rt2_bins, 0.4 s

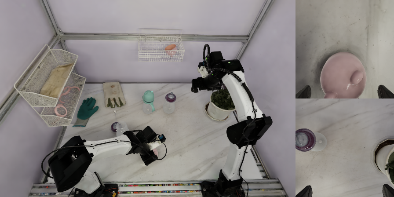R 430 -229 273, 40 8 -91, 17 -98 -1, 90. L 174 44 50, 15 -36 -92, -90 -43 1, 84. Camera -143 82 870, 65 -3 -76, -2 -100 2

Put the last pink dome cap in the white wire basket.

0 128 128 128 128 128 128 7 129 124 120 128 128 128 26
